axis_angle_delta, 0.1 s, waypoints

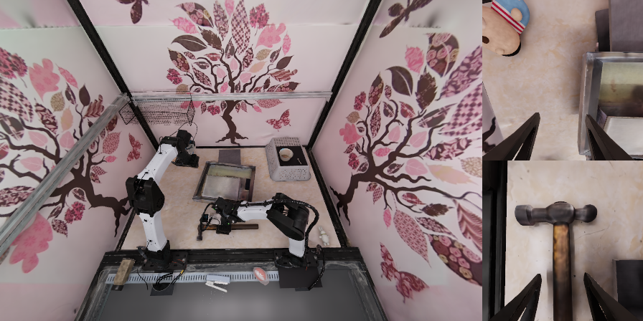R 148 65 30, -2 47 -88, 100 1 -2, 63. L 438 224 182, 26 -4 -96, -16 -99 0, 68. Camera -139 -58 899, 65 0 -76, -2 -100 -1

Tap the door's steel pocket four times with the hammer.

right position: 0.1 1.0 -1.0; rotation: 0.81 -0.43 0.40 0.7; gripper: 6.2
left position: 0.0 0.1 -0.1; rotation: -0.16 0.99 0.01 0.3; gripper: 6.9
